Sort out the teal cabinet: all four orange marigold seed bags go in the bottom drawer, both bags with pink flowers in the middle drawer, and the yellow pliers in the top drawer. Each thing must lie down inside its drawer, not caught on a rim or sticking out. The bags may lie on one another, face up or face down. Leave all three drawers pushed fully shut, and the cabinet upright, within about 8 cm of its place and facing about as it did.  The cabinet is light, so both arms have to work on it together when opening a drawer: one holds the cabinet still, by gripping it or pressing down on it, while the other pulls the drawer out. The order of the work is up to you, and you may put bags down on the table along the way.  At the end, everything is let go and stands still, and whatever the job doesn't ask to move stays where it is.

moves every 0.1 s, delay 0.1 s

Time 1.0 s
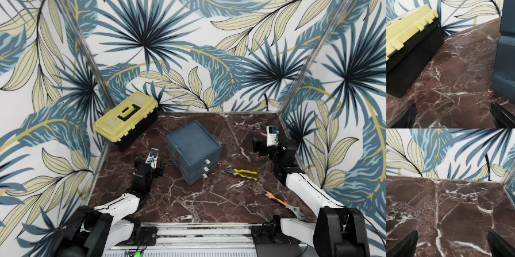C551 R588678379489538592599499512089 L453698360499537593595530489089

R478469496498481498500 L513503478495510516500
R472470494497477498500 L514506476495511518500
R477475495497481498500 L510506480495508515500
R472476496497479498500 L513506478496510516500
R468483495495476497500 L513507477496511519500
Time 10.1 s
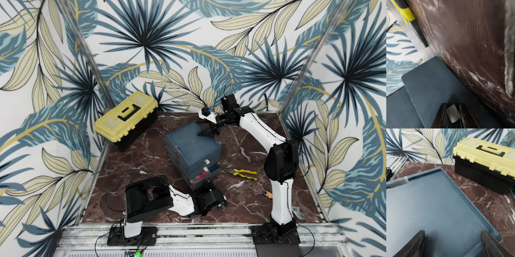C551 R508668384411545496494496600072 L524716337524551583449579466014

R502515500495501497500 L526500468
R502515500495501497500 L523501472
R502515500494501497500 L524501468
R502515500494501497500 L526501464
R503515501495502497500 L523500470
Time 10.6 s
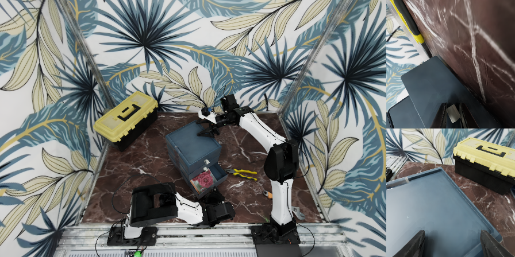C551 R508668384411545496493496600072 L531716328523551583450579465014

R503515501495502497500 L525501467
R503515501495502497500 L526501463
R503515501494502497500 L524500468
R503515501494501497500 L523501466
R502515501495501497500 L524500465
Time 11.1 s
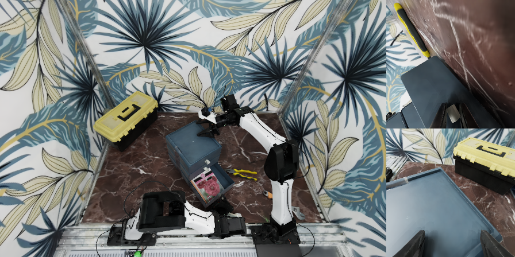C551 R508668384411545496493496600072 L538716318522551583450579465014

R503515501495502497500 L521500472
R502515501495502497500 L514501479
R502515501495501497500 L508501486
R503515502494501497500 L508501488
R503515502494502497500 L509501489502502499522
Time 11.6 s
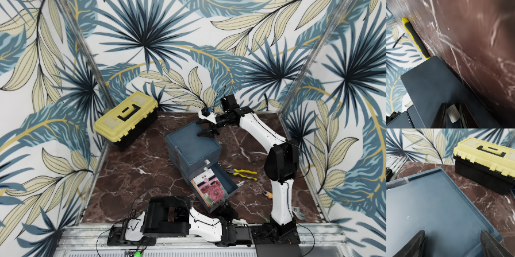C551 R508668384411545496493496600071 L542716312521551584450579465014

R503515502495502497500 L509501489501502499522
R502515502495502497500 L509501491501502499518
R502515502495502497500 L507507490498503500500
R502515502495502497500 L505510492497503501500
R502515502495502497500 L503509494496503501500
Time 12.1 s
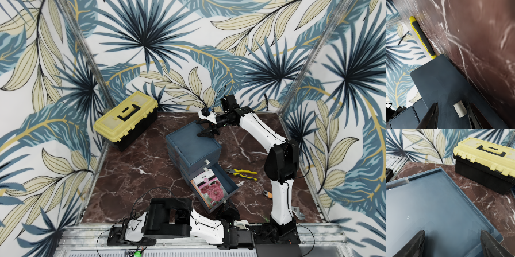C551 R508668384411545496493496600071 L543714311521546586451581468035

R502515502495502497500 L503493490495503500509
R502515502495502497500 L502478483493503500509
R502515502495502497500 L502478484494503500505
R502515502495502497500 L498465489488505501500
R502515502495502497500 L492458497482506503500
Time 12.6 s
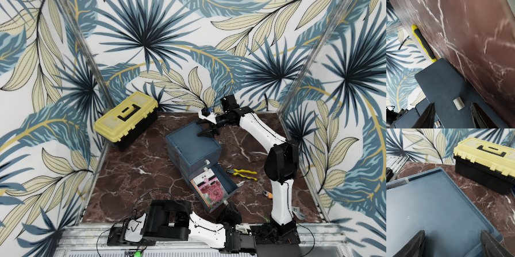C551 R508668384411545496493496600071 L544712307523550584448579467043

R502515502495502497500 L492464498484506503500
R502515502495502497500 L491465503482508504507
R502515502495502497500 L487473504480510508507
R502515502495502497500 L482480509476512511507
R502515502495502497500 L482480512474513509500
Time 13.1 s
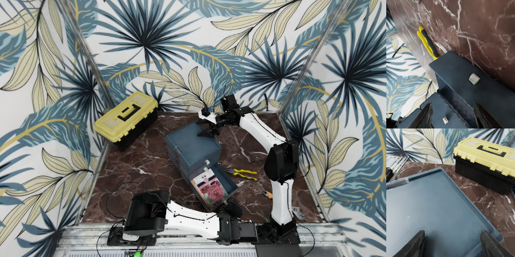C551 R508668384411545496493496600071 L543700307526563573445572457049

R502515502495502497500 L480488516473515508506
R502515502495502497500 L479496516473516508505
R502515502495502497500 L480504517473518508507
R502515502495501497500 L481506515473518507505
R502515502495502497500 L489501505479516504500
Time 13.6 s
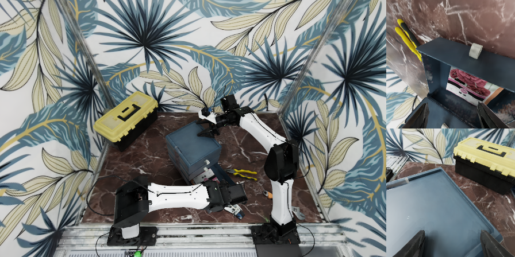C551 R508668384411545496493496600071 L534698320522586546434548442060

R502515502495502497500 L492500502481516502506
R502515502495502497500 L494502500483515501506
R502515502495502497500 L493505501483514502500
R502515502495502497500 L492506505485511502500
R502515502495502497500 L495505499488509502500
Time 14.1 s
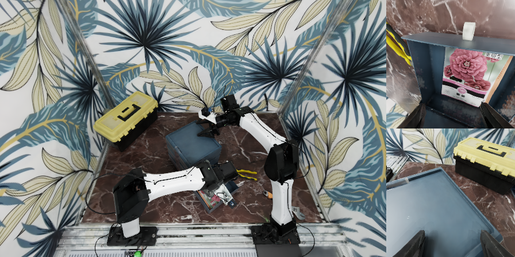C551 R508668384411545496493496600071 L530699327523593528427535442066

R503515502495502497500 L496505495489509501500
R502515502495502497500 L497503495490508500500
R502515502495502497500 L496503498490507500500
R502515502495502497500 L496503500490507500500
R503515502495502497500 L496503500490507500500
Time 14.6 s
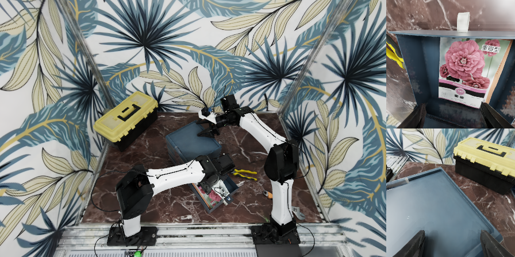C551 R508668384411545496493496600071 L528701330521596519423529443066

R502515502495502497500 L496504499490507500500
R502515502495502497500 L497502496492506500500
R502515502495502497500 L499501493493505500500
R502515502495502497500 L500499491494505499500
R502515502495502497500 L500499492495504499500
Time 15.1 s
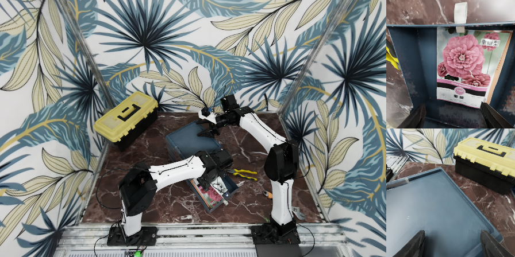C551 R508668384411545496493496600071 L527702332520597514421525443066

R502515502495502497500 L500500492495504499500
R502515502495502497500 L500499492495504499500
R502515502495502497500 L500499494496503499500
R502515502495502497500 L500499496497502499500
R502515502495502497500
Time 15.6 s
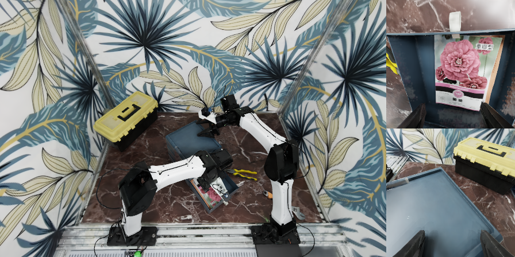C551 R508668384411545496493496600071 L527702330521597510420523445066

R502515502495502497500
R502515502495502497500
R502515502495502497500
R502515502495502497500
R502515502495502497500
R502515502495502497500
R502515502495502497500 L496511505498499501506
R502515502495502497500 L493522509496498503506
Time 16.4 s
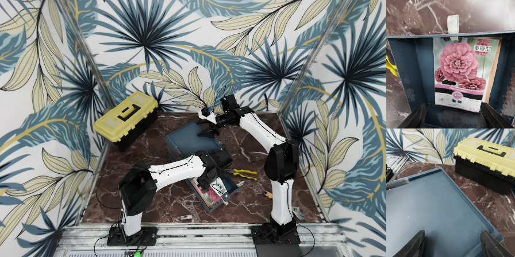C551 R508668384411545496493496600071 L527702330522597508419522445066

R502515502495502497500 L492534508496498503500
R502515502495502497500 L495542503496499503500
R502515502495502497500 L497541497
R502515502495502497500 L500537496
R502515502495502497500 L501528498
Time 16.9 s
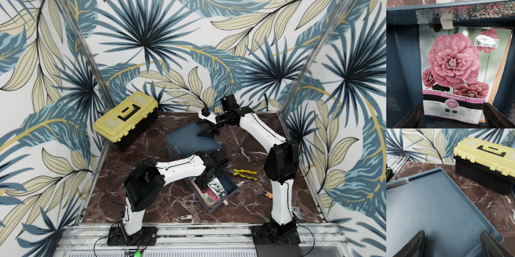C551 R508668384411545496493496600071 L524711332518598505420518442071

R502515502495502497500 L501523499
R502515502495501497500 L501518499
R502515502495502497500 L500517498
R502515502495502497500 L502515500
R502515502495502497500 L503514501
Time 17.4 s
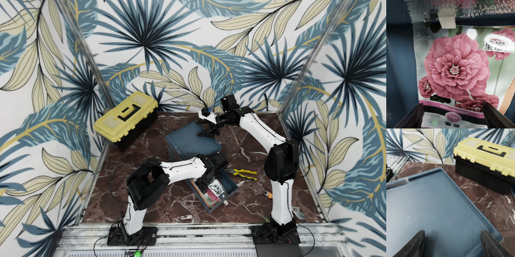C551 R508668384411545496493496600071 L526717333520598505421519442071

R502515502495502497500 L505512502
R502515502495502497500 L508508505
R502515502495502497500 L509509505
R502515502495502497500 L508509505
R502515502495502497500 L507509505
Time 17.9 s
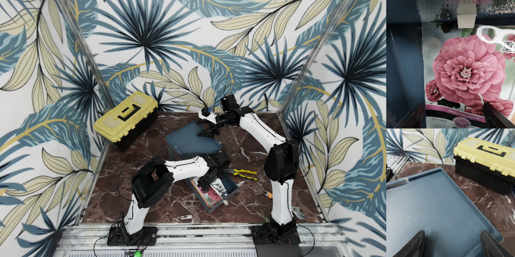C551 R508668384411545496493496600071 L529718335520598505421519442071

R502515502495502497500 L507509504
R502515502495501497500 L506509504
R502515502495502497500 L506510504
R502515502495502497500 L505508503
R502515502495502497500 L505506503
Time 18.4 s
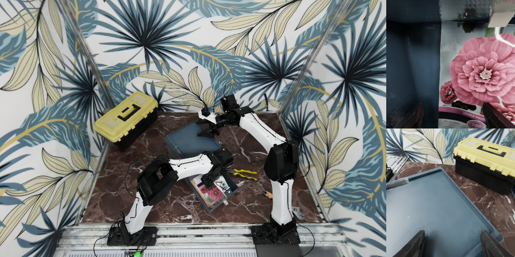C551 R508668384411545496493496600071 L533718338520598505421520442071

R502515502495501497500 L502501501
R502515502495502497500 L499496499
R502515502495502497500 L497491497
R502515502495502497500 L496488497
R502515502495502497500 L490492493
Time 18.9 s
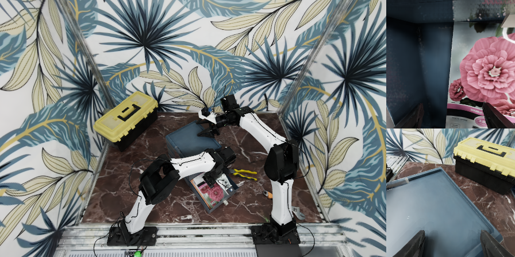C551 R508668384411545496493496600071 L535716339520598505421519442071

R502515502495502497500 L485495488
R502515502495502497500 L480497485
R502515502495501497500 L478496483
R503515502495502497500 L487493489
R502515502495502497500 L490494491502501497500
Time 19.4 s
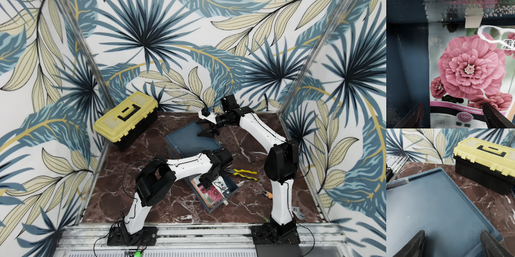C551 R508668384411545496493496600071 L529716335516599503420515442071

R502515502495502497500 L492495492502501497500
R502515502495502497500 L489497490
R502515502495502497500 L493496493
R502515502495502497500 L495495494
R503515502495502497500 L494496494
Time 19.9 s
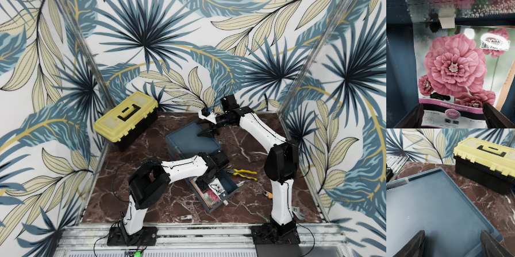C551 R508668384411545496493496600071 L525716333517598503420516442071

R502515502495502497500 L492497492
R502515502495502497500 L491497491
R502515502495502497500 L493496492
R502515502495502497500 L495496494
R502515502495502497500 L498496496
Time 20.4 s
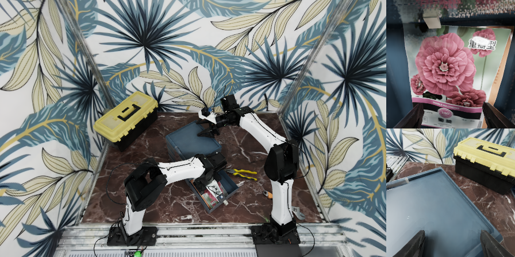C551 R508668384411545496493496600071 L523716331518598503420516442071

R502515502495502497500 L499497496
R502515502495502497500 L498497496
R502515502495502497500 L498497496
R502515502495502497500 L499497497
R502515502495502497500 L500498498
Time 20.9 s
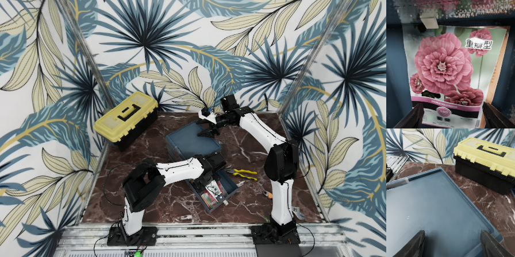C551 R508668384411545496493496600071 L522715331518598504420517442071

R502515502495501497500
R502515502495502497500
R502515502495502497500
R502515502495502497500
R502515502495502497500
R502515502495502497500
R502515502495502497500 L503505501
R502515502495502497500 L506509503
R502515502495502497500 L507512504
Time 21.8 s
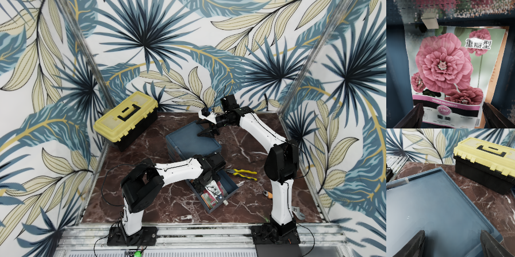C551 R508668384411545496493496600071 L522715331519598505420518443071

R502515502495502497500 L507514504
R502515502495502497500 L506517503
R502515502495502497500 L505518502
R502515502495502497500 L504516502
R502515502495502497500 L504516502
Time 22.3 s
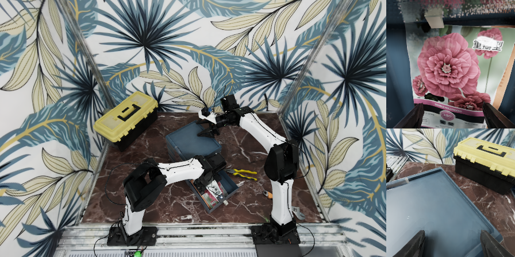C551 R508668384411545496493496600071 L524717332520598505420519443071

R502515502495501497500 L503517501
R502515502495502497500 L501517500498500503500
R502515502495502497500 L500515499498500503500
R502515502495502497500 L500513499498500503500
R502515502495502497500 L500512499
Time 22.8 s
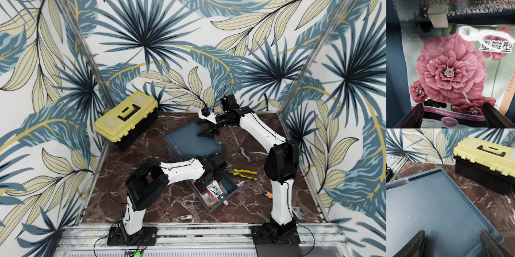C551 R508668384411545496493496600071 L525718332521598506421520443071

R502515502495502497500 L500512499
R502515502495502497500 L500512499
R502515502495502497500 L500511499
R502515502495502497500 L500510499
R502515502495502497500 L500510499
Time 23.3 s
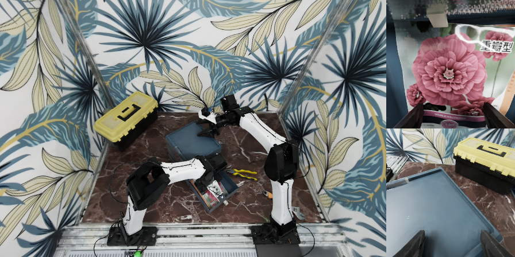C551 R508668384411545496493496600071 L525719332520598505420519443071

R502515502495502497500 L500509499
R502515502495501497500 L500509499
R502515502495502497500 L500509499
R502515502495502497500 L499509499
R502515502495502497500 L500509499
R502515502495502497500 L500509499
R502515502495501497500 L500509499
R502515502495502497500 L500509499
R502515502495502497500 L503509501
R502515502495502497500 L506509504
R502515502495502497500 L508509506
R502515502495502497500 L511509507
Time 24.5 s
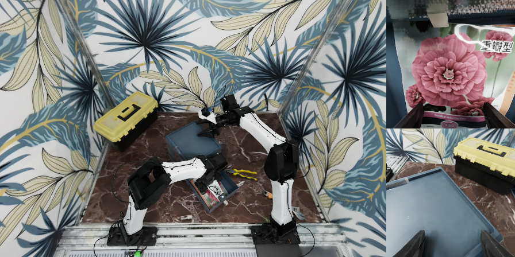C551 R508668384411545496493496600071 L525719332518598504420517442071

R502515502495502497500 L513508509
R502515502495501497500 L515508511
R503515502495502497500 L516508511
R502515502495502497500 L515508511502500497500
R502515502495502497500 L513509510502500498500
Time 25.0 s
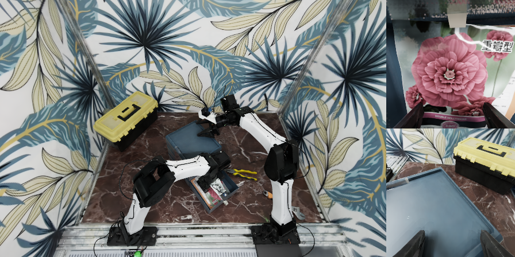C551 R508668384411545496493496600071 L528719334517599503420515442071

R502515502495502497500 L513509510
R502515502495502497500 L515508511502500498500
R503515502495502497500 L514509511502500497500
R502515502495502497500 L511509509502500498500
R502515502495502497500 L508509507
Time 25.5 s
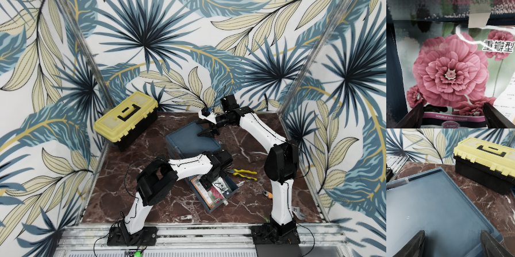C551 R508668384411545496493496600071 L530719336517599503420515442071

R502515502495502497500 L508509506
R502515502495502497500 L507509506
R502515502495502497500 L508509507
R502515502495502497500 L508509507
R502515502495501497500 L508509507
R502515502495502497500 L507509506
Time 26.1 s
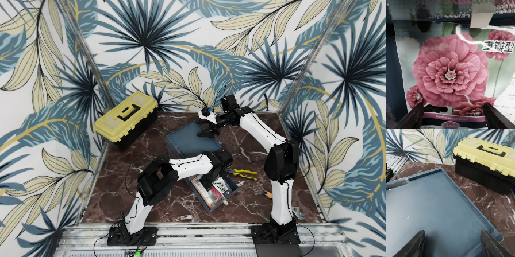C551 R508668384411545496493496600071 L530719336517599503420515442072

R502515502495502497500 L507509506
R502515502495502497500 L507508506502500498500
R502515502495502497500 L507509506
R503515502495502497500 L507509506502500498500
R503515502495502497500 L507509506
R502515502495501497500 L507509506502500498500
R502515502495502497500 L507509506502500498500
R502515502495502497500 L505504504502500498500
R502515502495502497500 L502500502
R502515502495502497500 L501494502
R502515502495502497500 L500489501
R502515502495502497500 L494487497
R502515502495502497500 L489484493
R502515502495502497500 L484485490
R502515502495501497500 L483486489
R502515502495502497500 L486486491
